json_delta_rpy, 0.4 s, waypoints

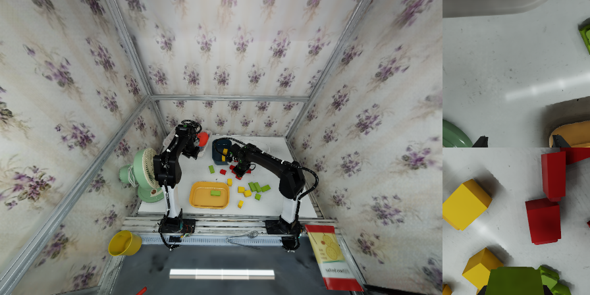R 282 -66 106, 2 1 -100, 75 -67 1, 31. L 375 252 155, 0 -1 -100, -27 -96 1, 43. Camera -148 66 854, 66 -1 -75, 1 -100 2

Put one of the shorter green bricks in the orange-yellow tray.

{"right": {"position": {"x": -56.2, "y": 91.8, "z": 10.3}, "rotation": {"roll": 0.5, "pitch": 0.9, "yaw": -34.1}, "grip": 0.00}, "left": {"position": {"x": -1.1, "y": 3.9, "z": -0.2}, "rotation": {"roll": 0.3, "pitch": 0.5, "yaw": -0.4}}}
